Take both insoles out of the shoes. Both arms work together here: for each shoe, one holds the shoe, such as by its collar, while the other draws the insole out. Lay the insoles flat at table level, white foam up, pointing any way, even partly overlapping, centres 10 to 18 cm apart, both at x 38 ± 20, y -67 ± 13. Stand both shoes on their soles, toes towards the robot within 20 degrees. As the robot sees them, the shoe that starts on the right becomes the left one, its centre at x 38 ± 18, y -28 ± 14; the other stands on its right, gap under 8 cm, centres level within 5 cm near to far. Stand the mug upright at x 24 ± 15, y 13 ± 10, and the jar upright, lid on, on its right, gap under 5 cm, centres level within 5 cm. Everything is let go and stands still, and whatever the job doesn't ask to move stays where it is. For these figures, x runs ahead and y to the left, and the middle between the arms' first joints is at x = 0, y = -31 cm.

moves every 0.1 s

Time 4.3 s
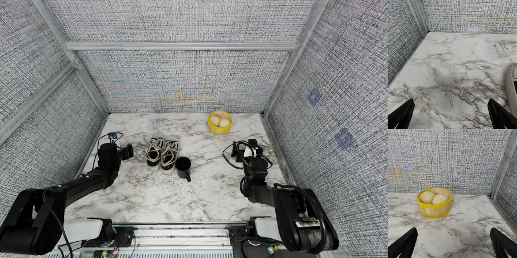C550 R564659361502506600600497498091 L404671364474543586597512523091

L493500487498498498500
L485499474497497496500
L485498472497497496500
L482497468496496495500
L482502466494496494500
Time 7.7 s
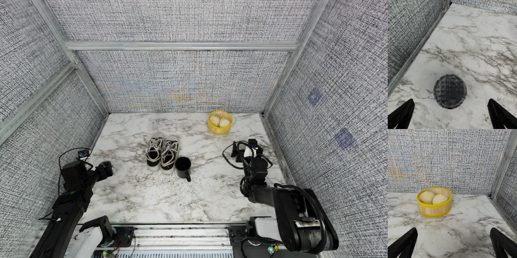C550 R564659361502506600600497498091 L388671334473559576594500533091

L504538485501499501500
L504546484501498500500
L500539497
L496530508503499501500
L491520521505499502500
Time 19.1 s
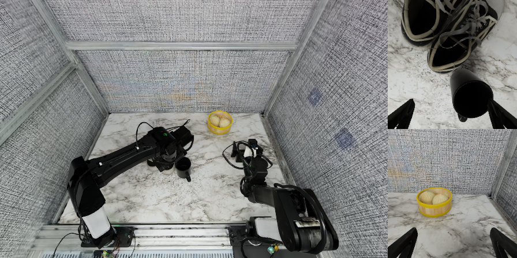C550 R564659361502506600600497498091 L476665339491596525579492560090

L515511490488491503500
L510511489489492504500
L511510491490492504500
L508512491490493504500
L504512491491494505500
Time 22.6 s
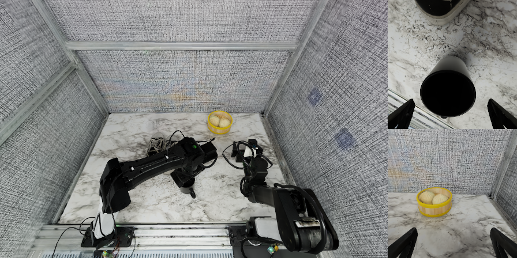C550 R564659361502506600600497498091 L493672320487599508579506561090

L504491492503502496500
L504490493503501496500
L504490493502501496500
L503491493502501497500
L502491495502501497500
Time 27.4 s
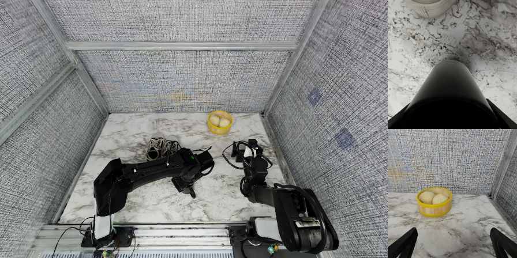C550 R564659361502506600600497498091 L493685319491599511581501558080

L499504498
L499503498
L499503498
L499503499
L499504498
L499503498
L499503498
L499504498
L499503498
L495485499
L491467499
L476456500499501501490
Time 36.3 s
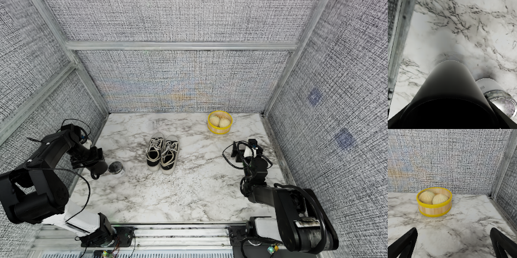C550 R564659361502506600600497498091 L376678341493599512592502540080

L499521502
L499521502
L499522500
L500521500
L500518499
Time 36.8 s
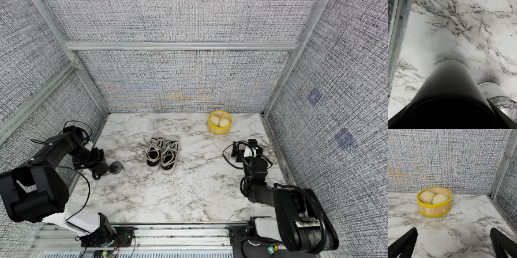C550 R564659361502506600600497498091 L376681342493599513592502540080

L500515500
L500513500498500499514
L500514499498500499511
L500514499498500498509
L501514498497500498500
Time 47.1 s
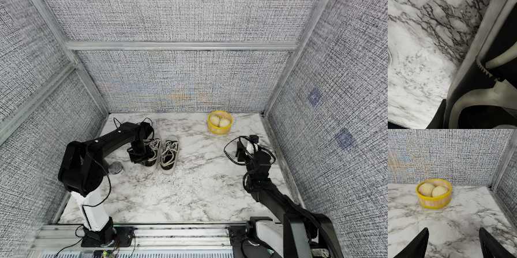C550 R565658359502521598600497499062 L434687346492599488588512545011

R504505494478499501485 L498427502507511499490
R505508492475499502485 L502426501507517499490
R503511492479499501492 L503441499506516499490
R503514489477499501484 L509452497506520499490
R503515487474498501485 L516461495505523500490
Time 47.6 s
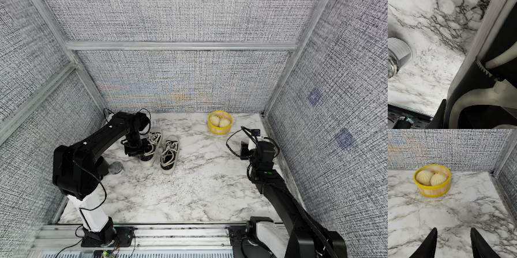C550 R567658358502543590600499499037 L434673346492599490594511531011

R505508488472499501477 L525466497506528499490
R505506488472498502485 L531468501508530498490
R503514484469498502481 L531473503508530498490
R503518481467498502488 L531476504507530498490
R501517482475498502495 L532477505507530497490
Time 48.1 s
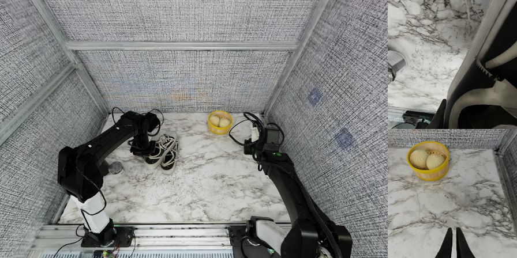C550 R569656357501567574600500499003 L444669344489599494599511498011

R500514484483498501500 L536480505506531496490
R499512485490498501500 L538483503504532496490
R499507490494498501500 L537485503503532497490
R499502495497499501500 L536485503503531497490
R499501497 L536484503504531496490
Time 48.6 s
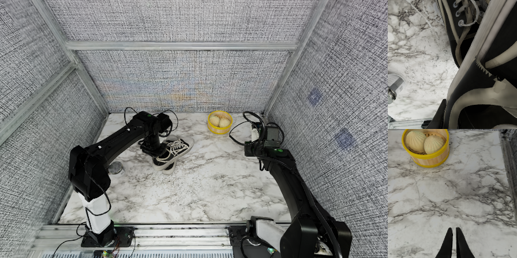C550 R569660353500575566600501500003 L456668344489599498592509462011

R499499498 L536484502504531496490
R500498500 L536483501504531496490
R500497501 L537483502504531496490
R500497502 L536482502503530496490
R500498501 L536483503503530496490
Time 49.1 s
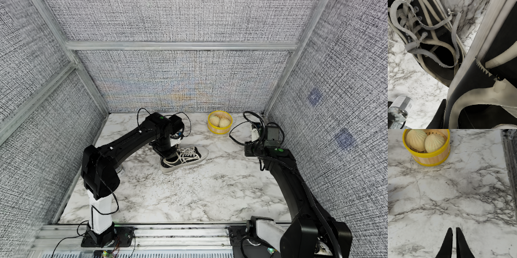C550 R569659353499575566600501500003 L466669343490599500574508434011

L534483502503530496490
L533484501503531496490
L533483500503531496490
L533483500503531496490
L533484501502531495490
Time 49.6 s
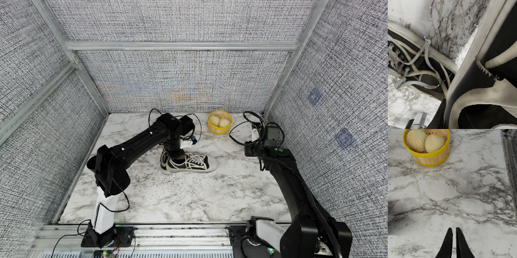C550 R569659353499575566600501500003 L478669343492600504543507410011

L532484500502531496490
L532485499501531496490
L532484498501532496490
L532484496501532496490
L532484495501532495490
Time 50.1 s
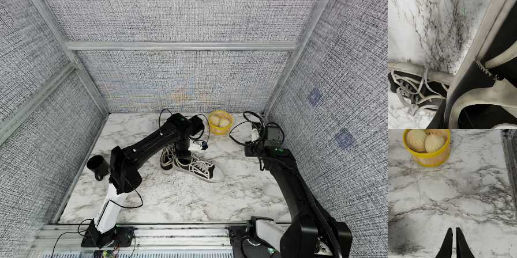C550 R569659353499575566600501500003 L488670345494600506508507401011

L531484494501532495490
L531485494502532494490
L532485493502531494490
L531485493502530493490
L532484494503528492490
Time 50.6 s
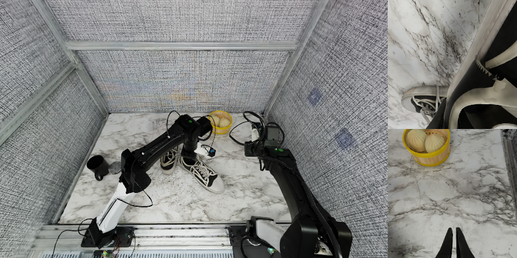C550 R569659353499575566600501500003 L497670346498600510473509404011

L529485493502527492490
L530484493502527492490
L531486493502527492490
L530488492502527492490
L524492489500526495490
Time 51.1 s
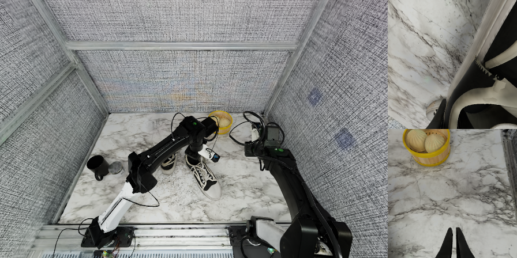C550 R569659353499575566600501500003 L505672347504599512446512416011

L523494490500526495490
L519500492499526496490
L512506490497526499490
L509514491495527500490
L508523491493528502490
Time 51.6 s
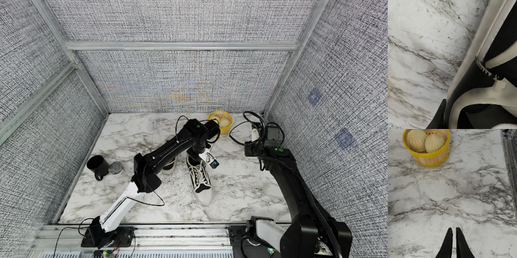C550 R569659353499575566600501500003 L508678347504599509424509435011

L506529491494524501490
L505526490495519499490
L504516491497514497490
L513488498501509491490
L514488500502506490490
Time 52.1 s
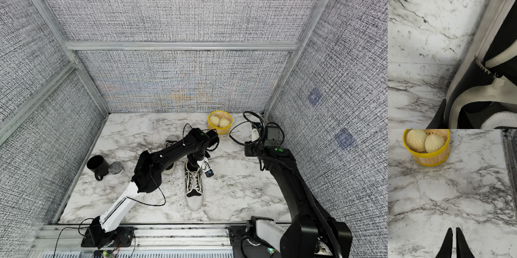C550 R569659353499575566600501500003 L506693345499600503413500450011

L510492498500504492490
L507495496500503494490
L507497496501504496490
L507498496500504496490
L507501496500504497490
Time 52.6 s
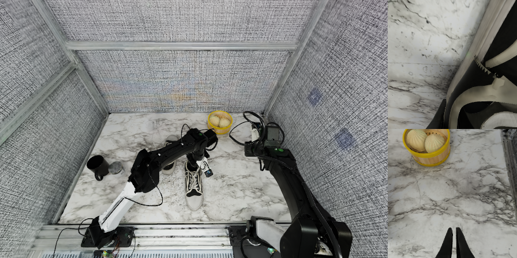C550 R569659353499575566600501500003 L506694345503600502413503451011

L506504496500503497490
L506506496500504498490
L505508496500504498490
L505508496500503499490
L505508496500503499490
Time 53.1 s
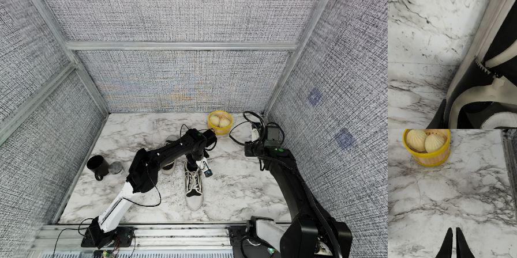C550 R569659353499575566600501500003 L506694345504600503413505451011

L505508496500503500490
L505508496500503500490
L505508496499503500528
L504508497499503500528
L504508497499503500522
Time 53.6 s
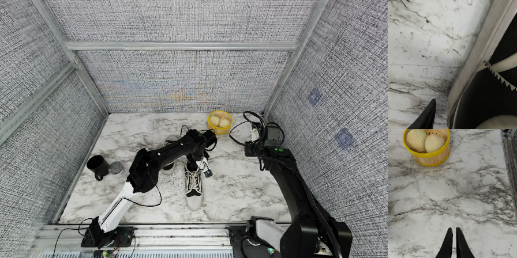C550 R569659353499575566600501500003 L507696346505600503412505452037

L503503497
L504497497
L503496497
L503496497
L502496498
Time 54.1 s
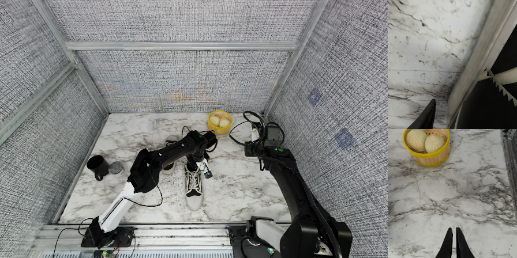C550 R569659353499575566600501500003 L507697345504600502412505453037

L501496499
L501496499
L501496499
L501496499
L501496500
L501496500
L501497500
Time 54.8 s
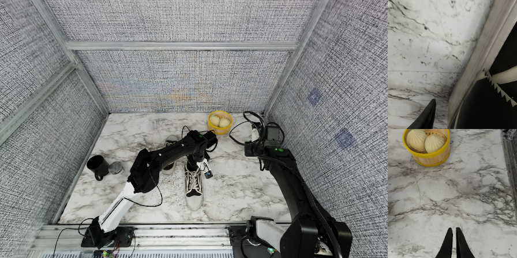C550 R569659353499575566600501500003 L508696345505600502412505454037

hold
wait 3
R492502497497500500500 L499484501
R485503494494500500500 L500469501
R482504491492500500500 L500461501
R478508487489501500500 L497461497500500501500
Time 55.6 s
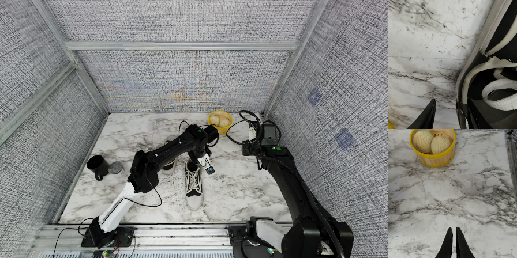C550 R565657353498576565600501502003 L510684346509599505412511454037

R479513484486502500500 L491469490498501504500
R483515484486503499500 L490481488497501505500
R483516483485503499500 L487487477496505507517
R482516482484504499500 L483493465494508510517
R485514484485503499500 L484494467495508509509
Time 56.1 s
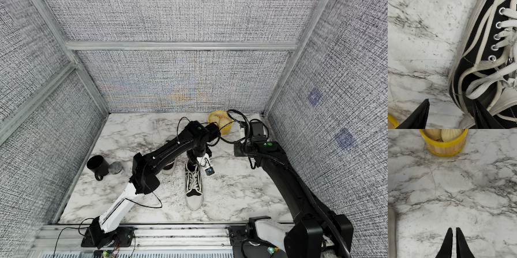C550 R555659350497583556600501504003 L507678339503600500410503457054

R485514483486504499500 L487484465499510505517
R486515482485504499500 L488480465501511502517
R484515481486503498500 L488483465502511501510
R484514482485503498500 L495490466503513499507
R484514481485503498500 L497498466504513498507
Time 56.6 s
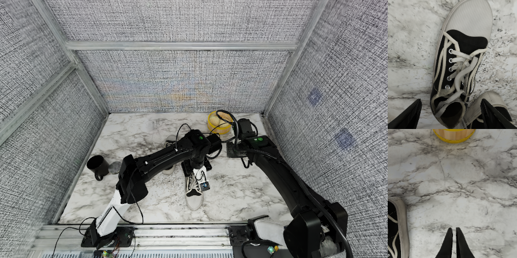C550 R547660346497588547600502503003 L502675322497600496405496470075

R485513482485503498500 L498503468504513498500
R485514481485503498500 L499504468504513497508
R486514480485503497500 L501504471505513496508
R487513481486503497500 L500505472504512496500
R492512483488503497500 L501502483504509496500
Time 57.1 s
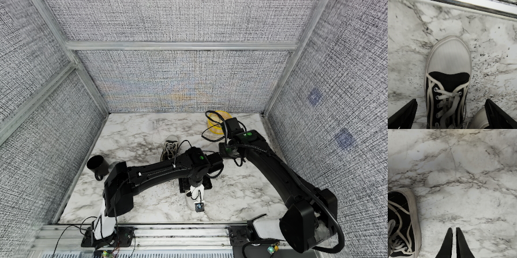C550 R539661343496593536600503503003 L501679306495600496401495487084

R495511484489503496500 L502501487504508496507
R496511485490503496500 L501500489504507496507
R496510486490502496500 L499501488503506497500
R497510487491502496500 L499499489503506498500
R499509488491502496500 L500499491503505498500
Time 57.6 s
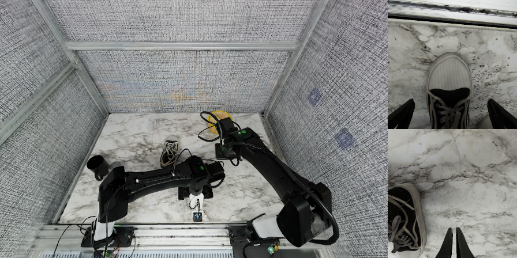C550 R536662341497595531600503502003 L501681300497600497400497494090

R499509488492502496500 L498499493503504498500
R500509488492502496500 L497499494503504498500
R500510488492501496500 L497497495503504498500
R500509489492501496500 L498497495503504498500
R501509489493501496500 L498497496503503498500
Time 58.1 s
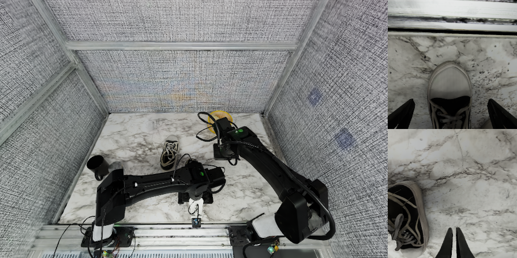C550 R534663340497596529600503501003 L501682296497600497400497498090

R502509489493501497500 L497497499503502498500
R503509490494501497500 L497497502503501498500
R503508490494501497500 L497496503503501499500
R503508490494501497500 L497496503
R503508490494501497500 L497496503
